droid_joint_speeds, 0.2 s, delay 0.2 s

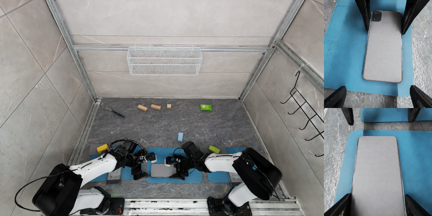R joints 42 89 28 4 -33 -39, 174 -32 17, -2 71 -71, 100 2 0, 77. L joints -30 73 27 -19 31 47, 178 99 45, 6 -64 -77, -99 -11 2, 92. Camera -133 31 891, 66 -1 -75, 1 -100 1

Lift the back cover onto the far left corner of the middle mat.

[0.00, 0.00, 0.00, 0.00, 0.00, 0.00, 0.40, 0.00, -0.01, 0.00, 0.01, 0.00, -0.02, 0.00]
